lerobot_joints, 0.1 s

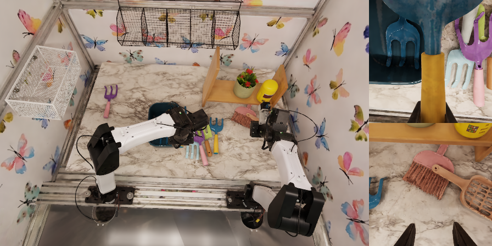R joints -10 64 41 -28 -7 -9, 301 -335 128, 63 2 -78, 2 -100 -1, 46. L joints -59 106 92 -71 -10 -63, 215 7 127, 19 3 -98, 7 -100 -2, 24. Camera -126 -6 914, 48 0 -88, 3 -100 2
{"right_j1.pos": -10.4, "right_j2.pos": 64.1, "right_j3.pos": 41.5, "right_j4.pos": -28.3, "right_j5.pos": -7.1, "right_j6.pos": -9.4, "right_grip.pos": 49, "left_j1.pos": -58.8, "left_j2.pos": 106.4, "left_j3.pos": 91.8, "left_j4.pos": -70.8, "left_j5.pos": -10.0, "left_j6.pos": -63.1, "left_grip.pos": 26}

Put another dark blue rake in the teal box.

{"right_j1.pos": -10.4, "right_j2.pos": 64.1, "right_j3.pos": 41.5, "right_j4.pos": -28.3, "right_j5.pos": -7.1, "right_j6.pos": -9.4, "right_grip.pos": 50, "left_j1.pos": -55.6, "left_j2.pos": 104.2, "left_j3.pos": 88.5, "left_j4.pos": -69.8, "left_j5.pos": -8.3, "left_j6.pos": -58.0, "left_grip.pos": 19}
